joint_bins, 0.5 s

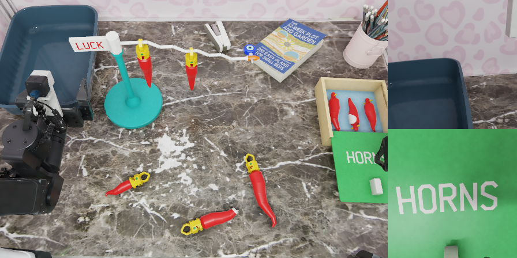R joints -27 73 55 -57 -5 -22, 240 -405 115, 25 -2 -97, -6 -100 1, 35. L joints -5 88 15 74 -6 5, 385 294 169, 100 3 0, 3 -100 -8, 89. Camera -2 3 716, 46 1 -89, 1 -100 0

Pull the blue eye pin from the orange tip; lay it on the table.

139 152 159 138 126 139 103 128 128 128 128 128 128 255
